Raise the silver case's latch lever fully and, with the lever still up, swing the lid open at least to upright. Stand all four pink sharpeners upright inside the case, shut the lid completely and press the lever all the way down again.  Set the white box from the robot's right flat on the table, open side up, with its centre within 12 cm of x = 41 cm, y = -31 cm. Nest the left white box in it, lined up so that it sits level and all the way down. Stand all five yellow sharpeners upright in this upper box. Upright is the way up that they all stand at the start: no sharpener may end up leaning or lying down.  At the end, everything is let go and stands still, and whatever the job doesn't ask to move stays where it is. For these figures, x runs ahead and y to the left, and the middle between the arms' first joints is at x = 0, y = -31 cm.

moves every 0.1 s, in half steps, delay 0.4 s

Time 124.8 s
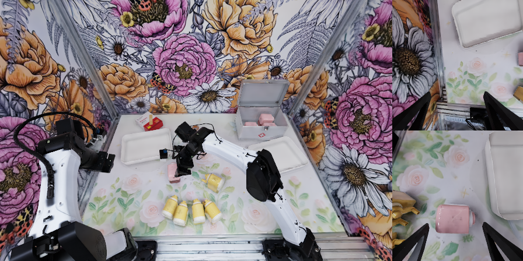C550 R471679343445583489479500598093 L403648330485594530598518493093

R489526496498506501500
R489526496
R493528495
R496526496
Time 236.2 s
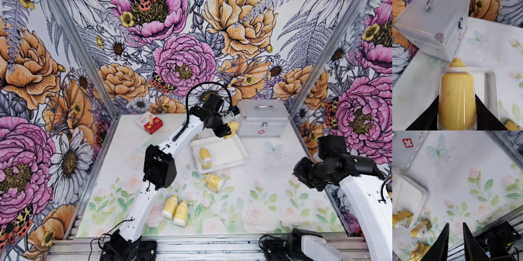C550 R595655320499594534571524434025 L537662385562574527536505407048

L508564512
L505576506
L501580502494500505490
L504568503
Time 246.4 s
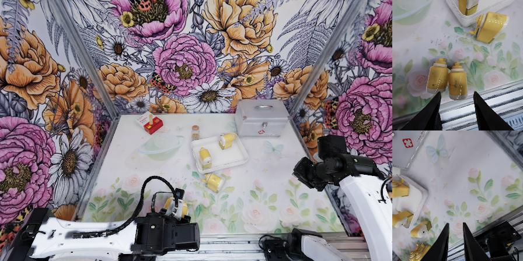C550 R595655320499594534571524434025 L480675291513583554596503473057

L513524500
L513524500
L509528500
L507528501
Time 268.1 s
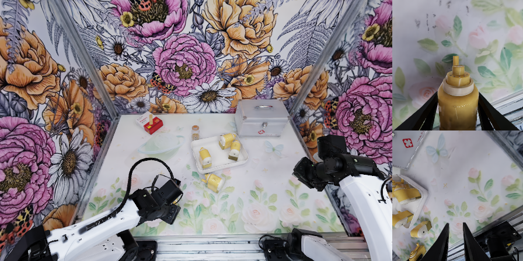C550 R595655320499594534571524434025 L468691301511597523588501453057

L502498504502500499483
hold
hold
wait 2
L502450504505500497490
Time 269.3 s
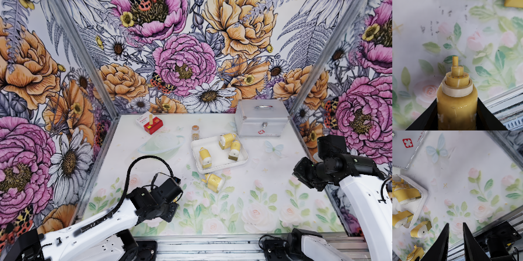C550 R595655320499594534571524434025 L470683302513596526588501453048

L519440547498506505490
L522456549499508503490
L530466556502508499490
L541470564505508493490
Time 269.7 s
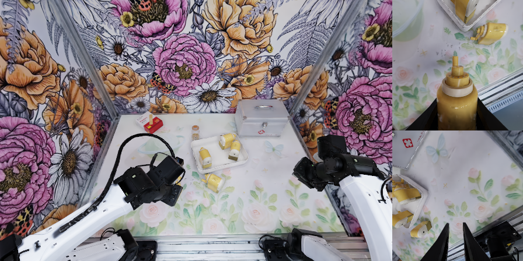C550 R595655320499594534571524434025 L475659310516594531588500453048

L548474570507508492490
L543476559508508489490
L546476566510508488490
L549476572510508488490
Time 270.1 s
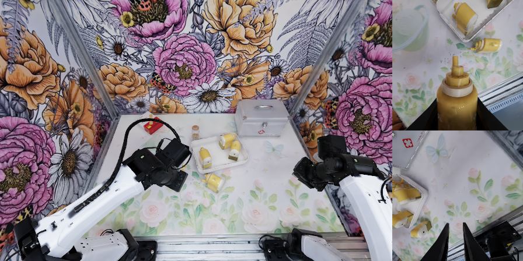C550 R595655320499594534571524434025 L479653318514594531588502453048

L557476583510508488490
L548478570508506489490
L547478568508508489490
L546476571509508491490
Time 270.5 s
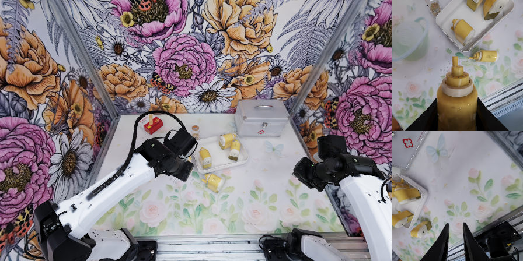C550 R595655320499594534571524434025 L485652327516593532587502451048

L553474583511508490490
L555482589507508492490
L553486588505508493490
L544488574504508494490
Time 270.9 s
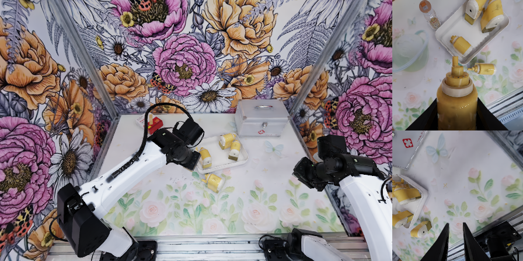C550 R595655320499594534571524434025 L491652338518592534587502450048

L541486569504508494490
L541484569504508494490
L546482575505508493490
L548490579504508494490
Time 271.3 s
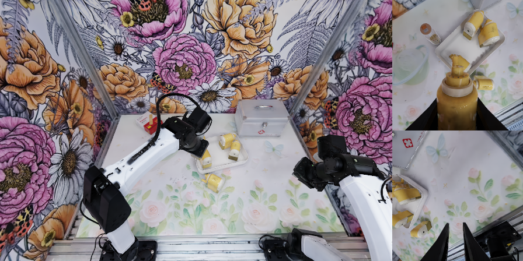C550 R595655320499594534571524434025 L500651351520591536586502449048

L545500576503508496490
L542504571501508497490
L525504546499506498490
L513518527494506501490
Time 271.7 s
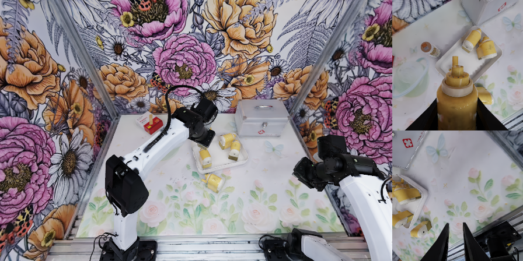C550 R595655320499594534571524434025 L507650363522590539585502448048

L502528513490504503490
L504532512490504503490
L502536513492504502490
L503530510492504502490
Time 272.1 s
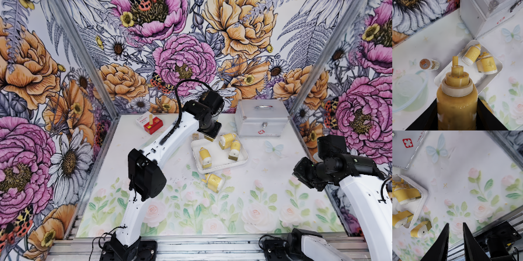C550 R595655320499594534571524434025 L514652374523589540585502447048

L503520510496504500490
L504514512496504497490
L503512510496504497490
L504514512496504497490
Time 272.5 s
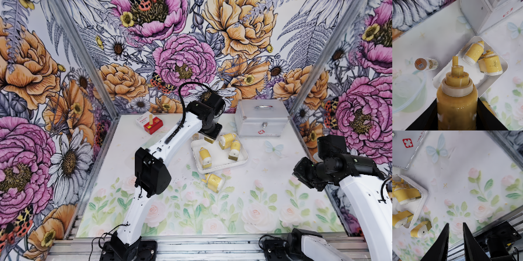C550 R595655320499594534571524434025 L515657375520591536584503446048

L503516514495504498490
L501512511497504499490
L499506507
L497500504
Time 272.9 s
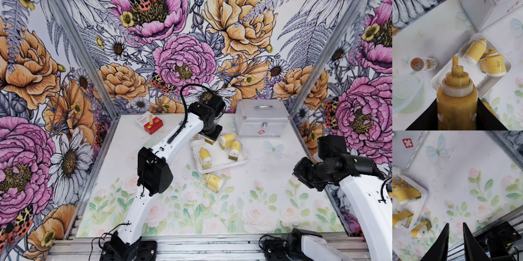C550 R595655320499594534571524434025 L515660376519592535584503446048

hold
hold
hold
hold
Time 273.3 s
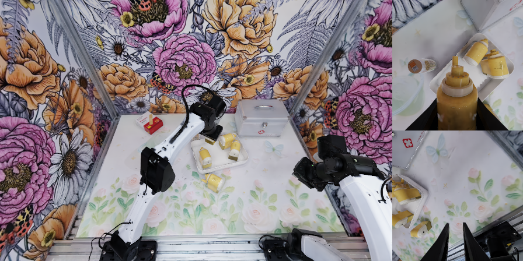C550 R595655320499594534571524434025 L516662377519592534584503446048

hold
hold
hold
hold
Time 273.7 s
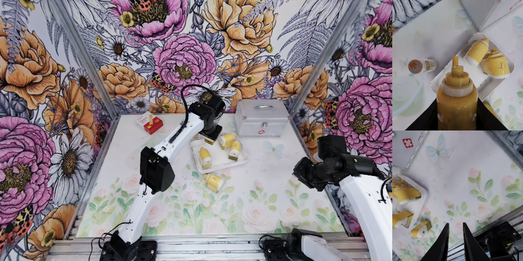C550 R595655320499594534571524434025 L515662377519592533584502445048

hold
hold
hold
hold
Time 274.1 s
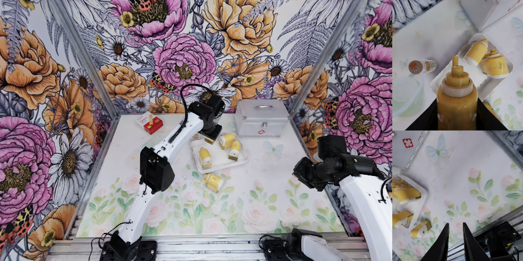C550 R595655320499594534571524434025 L515662378520592533583502445048

hold
L503530501495500503490
L504560500489500505490
L504564500490500507490
L505576502488500508490
L505572502490500507490
L505570502491500504490
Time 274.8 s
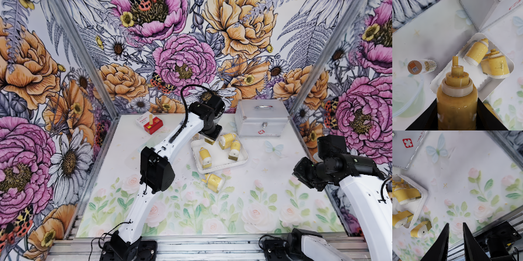C550 R595655320499594534571524434025 L516663378520593532583502445048

L505548502
L503540501
L504536500498500501490
L502538499
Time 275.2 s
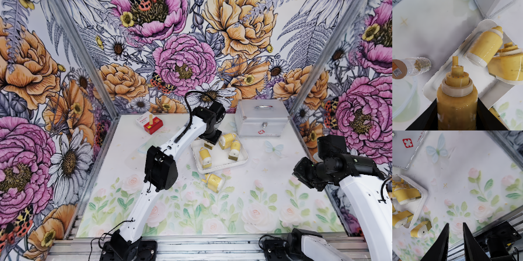C550 R595655320499594534571524434025 L516674378516595527583502445048

L503530501
L503526501
L503522501498500501490
L503520501
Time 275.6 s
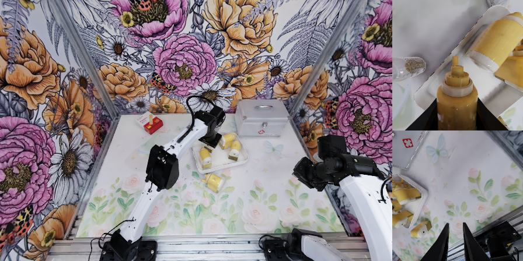C550 R595655320499594534571524434025 L516681378514596524583502444048

L503520501
L502520499
L502518499
L500518496
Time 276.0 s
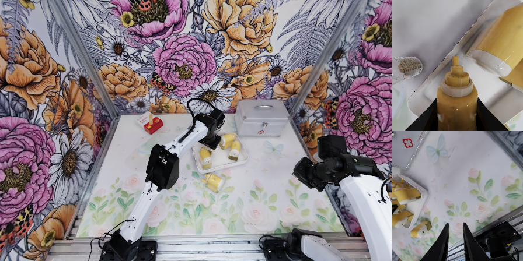C550 R595655320499594534571524434025 L516685378514596524583502444048

L499516494
L499516494
L496514493
L496514493
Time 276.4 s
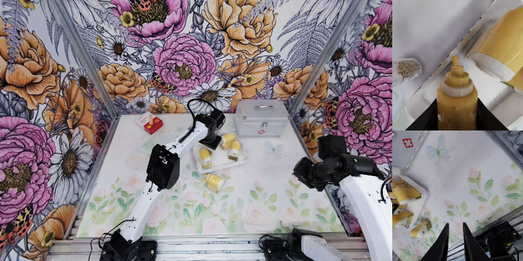C550 R595655320499594534571524434025 L516686379514596525583502444048

L497512495
L500504496
L500504496
L500504496
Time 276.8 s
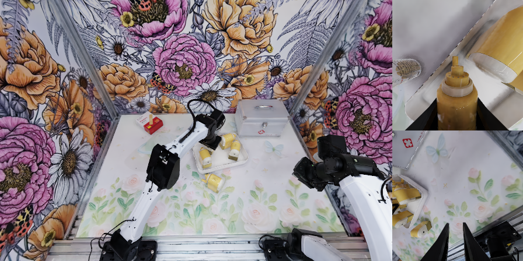C550 R595655320499594534571524434025 L516687379514596524583502444048

L500504496498500501514
L500504496498500501510
L500502496498500501507
hold
hold
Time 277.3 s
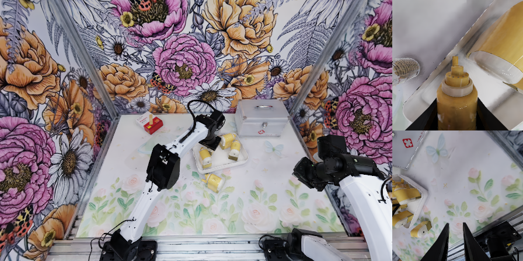C550 R595655320499594534571524434025 L516687379514596524583502444049

hold
hold
hold
hold
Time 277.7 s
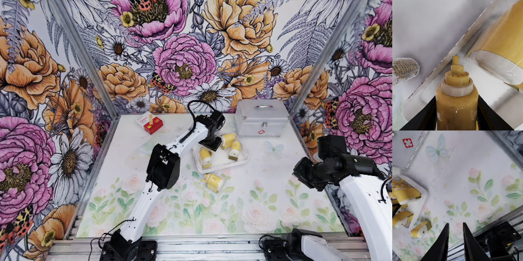C550 R595655320499594534571524434025 L516688378514596524583502444057

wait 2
L501498502
L502498504
L502498504
L502498504
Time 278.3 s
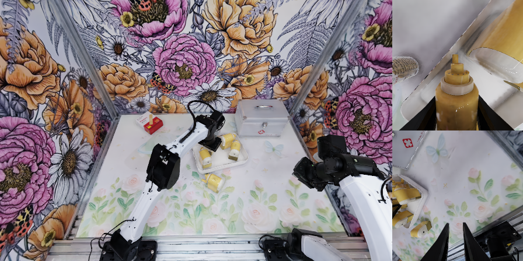C550 R595655320499594534571524434025 L516688378513596523583502444057

hold
hold
hold
hold
hold
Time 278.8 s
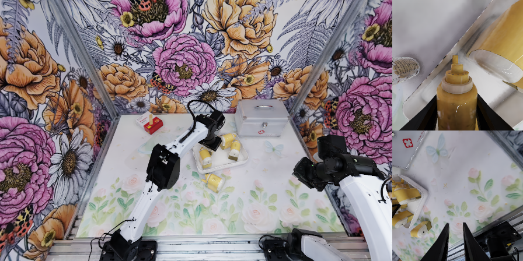C550 R595655320499594534571524434025 L516687378514596523583502444057

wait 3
R485502501498492496500 L499472498504500498500
R472504503497484495500 L498442496507500496500
R462504504496476493500 L496414496508500494500
R474504502496482493500 L496408496510500493500
R479504502496482491500 L490384494513500491500
R477504503495480489500 L483370484513500491500
R470504504494474487500 L476358479514500493500
